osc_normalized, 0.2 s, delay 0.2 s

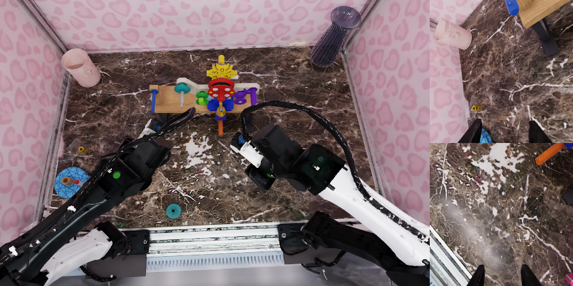R 183 -113 187, 24 34 -91, 78 -63 -3, 37. L 266 216 181, 69 28 -67, -28 -75 -60, 45. Camera 5 -2 879, 34 -1 -94, -4 -100 0

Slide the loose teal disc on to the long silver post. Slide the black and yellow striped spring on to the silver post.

[-0.061, 0.154, -0.070, -0.061, 0.061, -0.003, 0.22, 0.022, 0.177, -0.036, -0.004, 0.138, 0.017, 0.03]
